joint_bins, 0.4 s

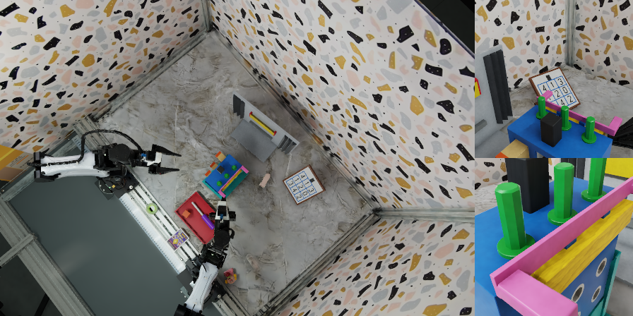R joints 27 64 21 30 -20 -3, 284 -97 188, 67 71 -19, 73 -69 -1, 0. L joints -34 45 41 0 13 0, 236 98 334, 68 -73 -6, -73 -69 0, 47. Camera 289 -169 1508, 10 12 -99, 76 -65 0

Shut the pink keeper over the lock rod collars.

128 127 129 126 128 128 0 128 128 128 128 128 128 131
